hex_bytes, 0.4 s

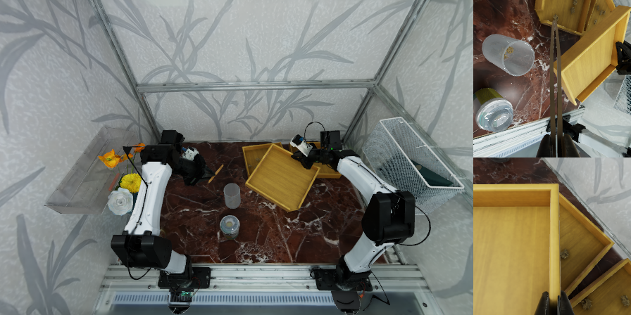R 243 684 579, -58 60 55, 56 -19 80, 9. L -114 591 415, 65 72 23, 66 -69 29, 8. Camera 888, -3 76 64, 100 3 0

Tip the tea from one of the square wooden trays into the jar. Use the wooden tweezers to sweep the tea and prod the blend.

7C15F98939B27D56D7FFF800800800800800800FFF
